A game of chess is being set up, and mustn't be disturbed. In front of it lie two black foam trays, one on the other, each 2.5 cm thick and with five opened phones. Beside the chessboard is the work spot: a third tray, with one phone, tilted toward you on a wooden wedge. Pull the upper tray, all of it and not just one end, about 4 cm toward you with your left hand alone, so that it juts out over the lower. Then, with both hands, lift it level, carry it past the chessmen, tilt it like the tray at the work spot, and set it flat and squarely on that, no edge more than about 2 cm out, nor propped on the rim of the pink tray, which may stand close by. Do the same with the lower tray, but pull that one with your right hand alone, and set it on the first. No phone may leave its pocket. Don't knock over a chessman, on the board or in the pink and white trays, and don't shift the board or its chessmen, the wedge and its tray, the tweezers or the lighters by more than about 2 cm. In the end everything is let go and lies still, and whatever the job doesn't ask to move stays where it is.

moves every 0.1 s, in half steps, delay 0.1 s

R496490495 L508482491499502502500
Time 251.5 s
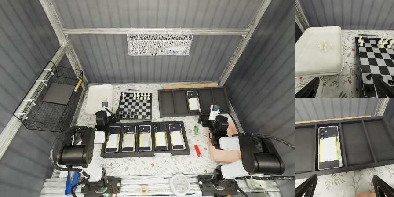C551 R596698380505535593600504493096 L437700386495538592600501505096

R490478490 L518466480496504503500
R484476484494500499500 L528462470491514508494
R480476479488500500500 L534466464486524517494
R477490476478500499491 L540492454476532523492
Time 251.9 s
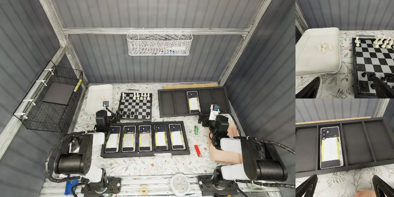C551 R594695377504537593600503494096 L440694382498540592600503501091

R480498478470500499491 L548508447469538526495
R480502475466500499489 L557510443469542526492
R478508469463502500493 L560504442471542527494
R473512462462502499491 L559500444473542528492
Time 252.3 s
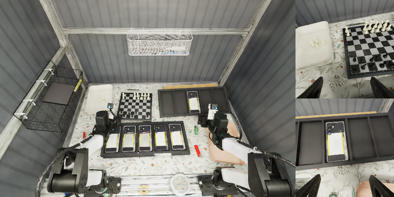C551 R590694374502549587600502496081 L447696373508554584597514481081

R472514459462502499494 L557498443473542528495
R473510458463502500491 L554498441473542528492
R476508457463504500494 L553500438471542527494
R475504458464504498491 L552500435471540527492
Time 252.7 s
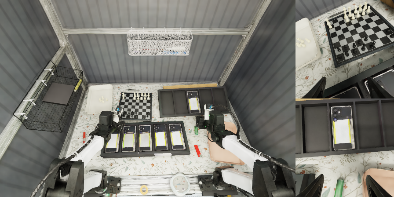C551 R584696369500564577600501499071 L456697365517567573589522459071

R475504458464504498494 L551500434471540527495
R474504456466504499491 L549500433471540527492
R475506454464504498494 L544500433473538528495
R476510452463504497491 L542498434473536528492
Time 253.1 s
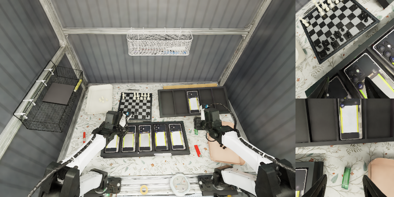C551 R578695364498575566600501501060 L466698355523578558575524438061

R478510453463504497494 L540498433473536528495
R478510453464502496491 L539500435473536528492
R477510451462502495494 L537504434472536530495
R476508452462502495491 L536508433469534531492
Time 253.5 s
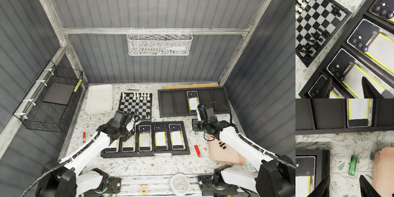C551 R573696358498585552600501503049 L475698346524587543557523421051

R475508451462502495494 L534506432469534531494
R476508450463502497492 L533504434471534532492
R475510447463502497494 L532504431471534532495
R474510449460502498491 L530502430471534532492
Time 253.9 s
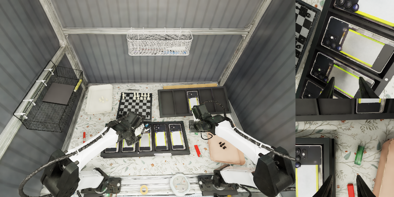C551 R568697353499592538600500504039 L484699337518595526538518409041

R474510449460500498494 L529502432471534532495
R478510453463500497492 L526504434471534532492
R481510453463500497495 L523506435469534531495
R489508462471502498500 L507504451477524524500
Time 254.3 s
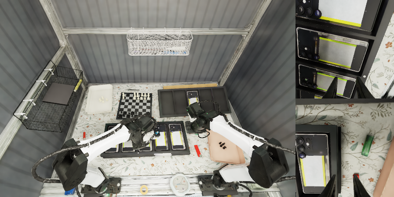C551 R564699349499597523600500505029 L492700328509599511518509402031

R487510463480502498500 L501506457481520521500
R487510463485502498500 L500506459483516518500
R485512462488502498500 L505508462484516516500
R492516466490502497500 L505512466486510513500
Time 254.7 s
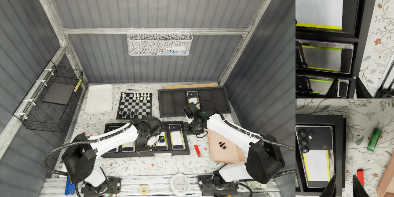C551 R560699346498598519600501506029 L495702323503600504508504400031

R499518469490502497500 L500510472491506508500
R502520471490502497500 L498510476492502507500
R501516478493504496500 L498510478494502506500
R498514478493502496500 L497514477494500506500
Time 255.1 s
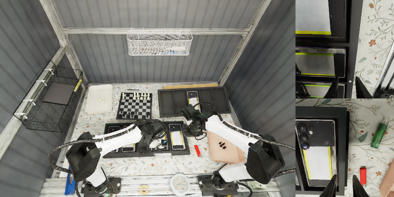C551 R560701344498598517600501506029 L496703321502600503505503400031

R498516478493502496500 L495518476493498508500
R502516480493502496500 L492520477491498508500
R504516481493502496500 L490518481492498509500
R505512482493502496500 L486514483493498508500
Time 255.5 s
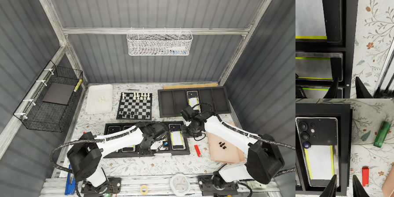C551 R558702343498598517600501506029 L498705320502600503504503400031

R506512485493502496500 L486510483493498508500
R507512483493502496500 L484508484493498508500
R507512483493502496500 L484506484493498508500
R506510485493500496500 L484506484493498508500
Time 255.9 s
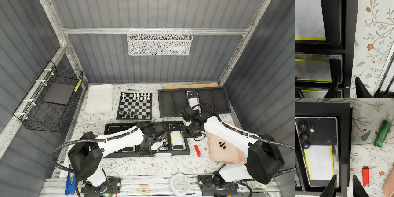C551 R559702343498599517600501505029 L498705320502600503505503400031

R504506489495500497500 L485504487493500508500
R505504491 L488504489494500506500
R504502493 L492502491495500504500
R503502495 L494502494
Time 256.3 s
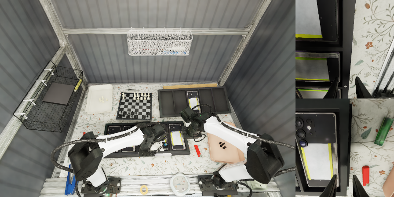C551 R559703342499599515600500505029 L497706318500600501505501400031

R502500497 L497502496
L498500499
hold
hold
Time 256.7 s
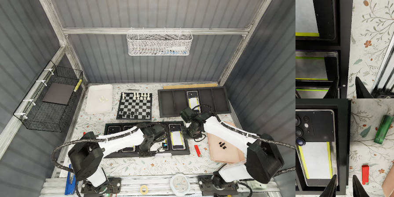C551 R559703341500599514600500505029 L496706318499600500505500400031

hold
L503510504498500503500
L503518506496500507500
L503524506495500509500
L508518507496500507500
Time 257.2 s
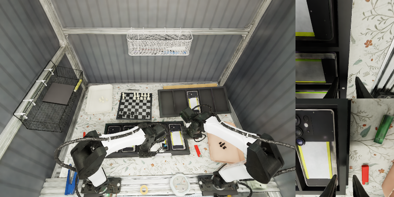C551 R559703341500599514600500505029 L495709317494600497505497400031

L511510509498500503500
L512506511
L512500511
L512496511
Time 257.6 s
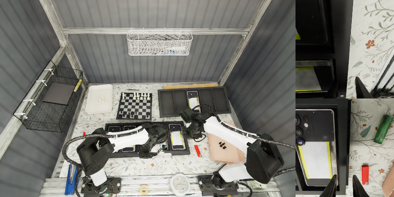C551 R559703341500599514600500505029 L495712317491599494505495400031

L513498510508500491486
L511498509513500482486
L511500501511500481492
L510500494504500484500
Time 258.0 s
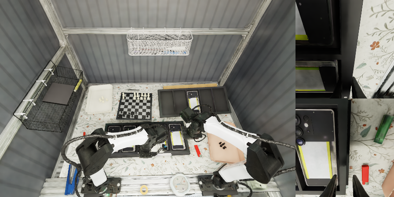C551 R559703341500599514600500505029 L495712319495600500505501400018

L510504494500500491500
L510510494498500495500
L509508496498500495500
L508506498497500494500
L506506497497500494483
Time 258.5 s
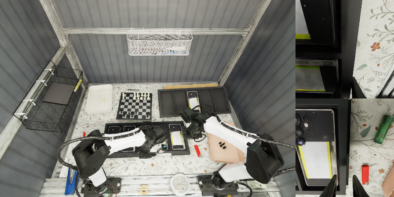C551 R559703341500599514600500505029 L495712319496600501505501400018

L506506497497500494483
L509506496497500494486
L508506493497500494486
L508506493497500494486
L514490499499500490490
L521474503501502487490
L526468494503500483490
L533462486504498481490
L535464471504494481490
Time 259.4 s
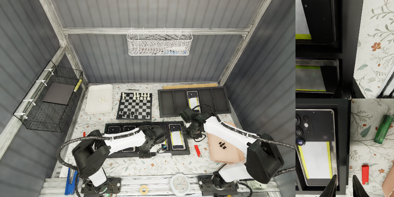C551 R559703341500599514600500505029 L495712319496600502505502400015

L535464453504492481490
L530466450504494481490
L527466456505494482490
L524468474504492484490
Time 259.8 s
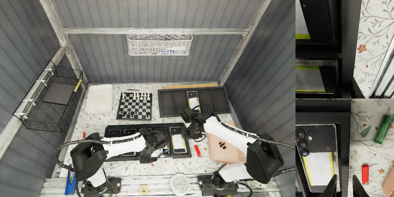C551 R559703341500599514600500505029 L497712310498600501505501400015

L523470488505492487490
L511484497502496492490
L502496497502500497490
L499498497
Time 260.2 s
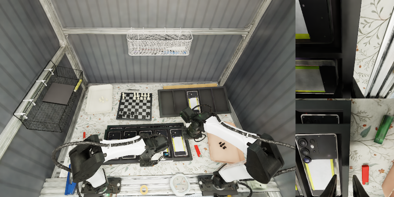C551 R559703341499599514600500505029 L497712309498600500505500400015

L499498497502500497514
L499498497502500497512
L499496497501500498510
L502494505
L502494505
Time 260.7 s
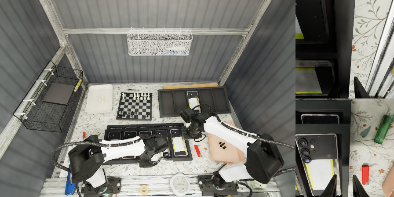C551 R559703341499599514600500505029 L497712307499600499505499400027

L502494505
L499486506
L499476506
L500458504503500499505
L500442504503500499505
L505448507
L505462507
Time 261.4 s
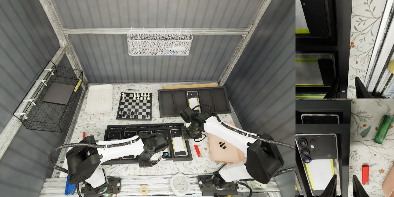C551 R559703341499599514600500505029 L497707308500600500505500400031

L500480504
L500486504
L504486505
L506486506
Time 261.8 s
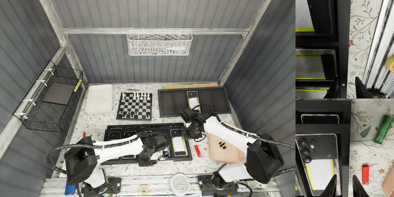C551 R559703341499599514600500505029 L496706307498600499505499400031

L508488507
L506492506
L503496504
hold
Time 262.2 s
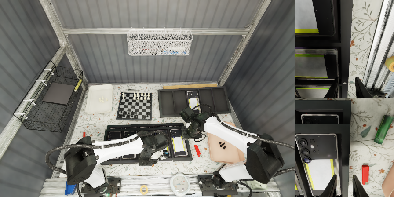C551 R559703341499599514600500505029 L497705308499600500505500400031

hold
R500502500 L493496505500492500500
L483492509501486498500
L467488514501472498500
R501504498 L451488518502460497500
R501504498 L437494518500454500500
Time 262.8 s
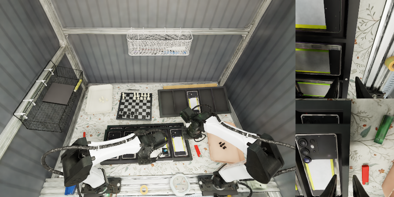C551 R559703341499599514600500505029 L495701310503600502516502401031

R501506498 L430500514499450502500
R501506498 L431502512498450503500
R504508497 L433504513499450502500
R505510496 L434504511499450502500
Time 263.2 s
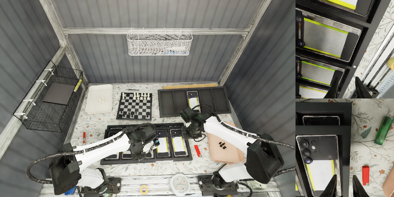C551 R559703342499599515600500505029 L486699314505600505540503408031

R506510494 L437506510499448502500
R506512494 L438508509498448503500
R507514492 L440510510498448503500
R507514492 L432510510498450503500
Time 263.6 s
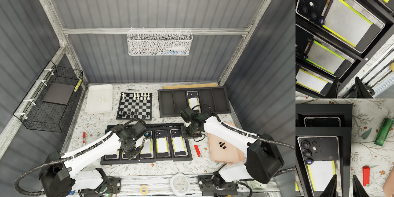C551 R558703342498599516600501505029 L477697317505600508562503422031

R508516491 L428510510499450502500
R508518491 L416510510499450502500
R510518490 L409512511499452502500
R510516490 L434516504496468503500
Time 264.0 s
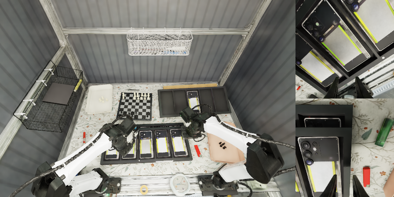C551 R558703342498599516600501505029 L465696320504599511582503443031

R509516492 L437520501496470503500
R508516491 L435524502496468500500
R508516491 L420526503498460499500
R508516491 L423528503499460497500
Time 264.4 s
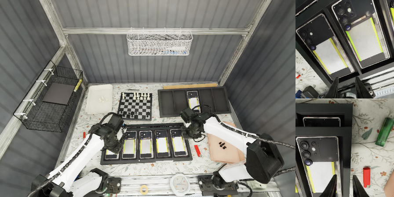C551 R559705342499599515600501505029 L453696322501599512593504463031

R505510496 L430528502499462497500
R503508499 L436530503500466496500
R500504500 L458526506500478496500
R501504498 L467526506500480496500
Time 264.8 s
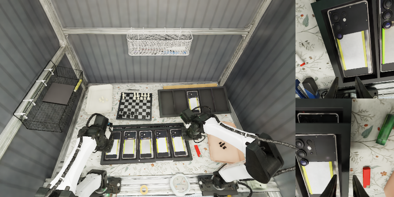C551 R559706341499599515600500505029 L441699322498599513599504486031

R501504498 L473526508501482494500
R504504497 L471530507501480494500
R502504497 L479528504500484496500
L488530505500490496500
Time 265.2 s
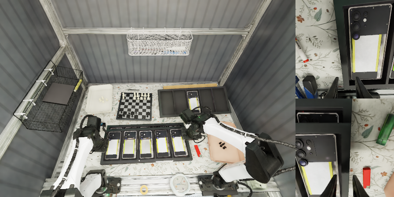C551 R559706341499599515600500505029 L436700322498599514600503498031

R500502500 L495532504500492496500
L496536503498492495500
L498536503498492495500
L497534505500490496500
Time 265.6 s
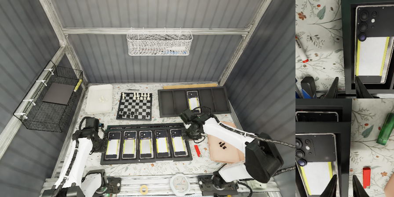C551 R559706341499599514600500505029 L435703322498599515600502501031

L497532505500490496500
L498528503499492497500
L501522503497494496500
L502520501
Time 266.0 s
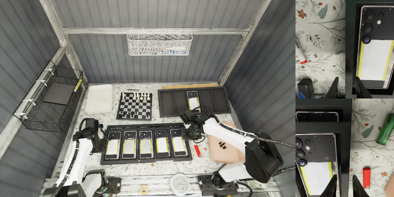C551 R559706341499599514600500505029 L434704323497599515600502504031

L503518499
L502518501
L502518501
L501516498
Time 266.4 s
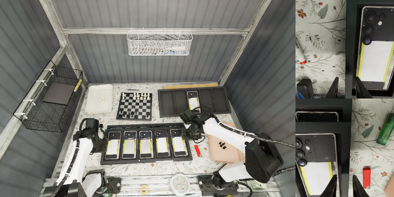C551 R559706341499599514600500505029 L434706323498599514600502505031

L501510498
hold
hold
hold
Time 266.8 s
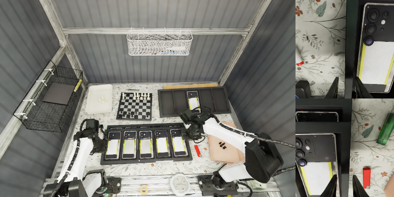C551 R559706341499599514600500505029 L434707323499599514600501506031

hold
hold
R502512505495500497500 L501510498491502500500
R503524511491502492500 L503520499481502496500
R503526511489502491500 L503522502479502497500
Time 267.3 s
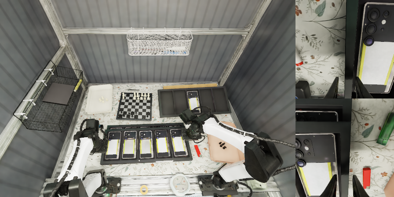C551 R560709341501599511600498505029 L434708323499599510600500506031

R498516512493500496500 L502516505483502497500
R500500500 L500500500500500500500
R500500500 L500500500500500500500
R497492501
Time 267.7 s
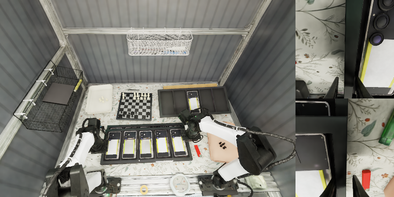C551 R561712340504600507600496505029 L435711321501600503600499506031

R497492501
R497492501
R492494509512498507471 L502502508514500503469
R487494515521498512471 L506504515527500506469
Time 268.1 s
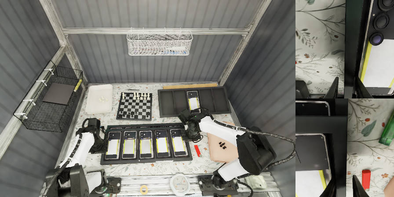C551 R560712340501600507600498505014 L435711322502600504600498506015

R497494517519498506486 L499504513526500508486
R497496517514500503486 L499506513516498504486
R497498517511500501485 L497508514508498502486
R497498517511500501490 L499510513505498503490
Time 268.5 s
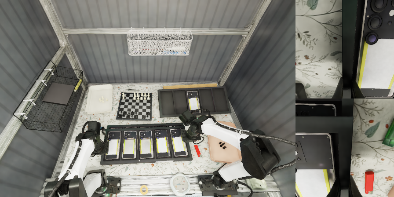C551 R560711340499599511600500506015 L435711321499599512600500505015

R497498517511500501490 L499510513505500503490
R498498515509500500490 L499510513506500501490
R498498515509500500514 L498508515506498501514
R498498515509500500511 L498508515506498501512
R498498515509500500510 L499508513505500503510
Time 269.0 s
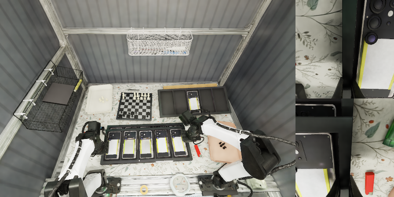C551 R560712341500599513600499505026 L435712322498599513600501506026

R492494509 L504504509
R493494505 L505500507
R495494502 L504500505
R496484503 L503490504
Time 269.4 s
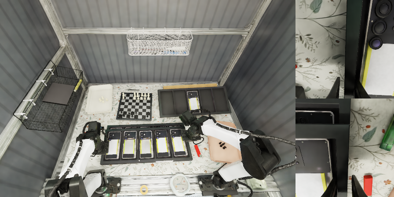C551 R560712342500599515600499506026 L434712323497599514600502507026

R496476503 L501480503
R499460502501500503506 L501464503501500498506
R501448498499500502506 L501448503501500498506
R501456494 L499452502
